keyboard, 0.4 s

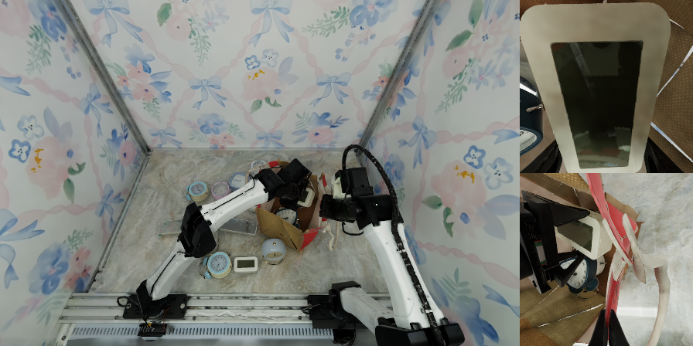R 213 636 362, -18 86 48, 96 26 -10, 3. L 156 717 468, 50 79 35, 38 -56 73, 71. Camera 884, 0 78 63, 100 0 0

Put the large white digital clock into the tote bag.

R> f1 s2 x3 L> f1 x41
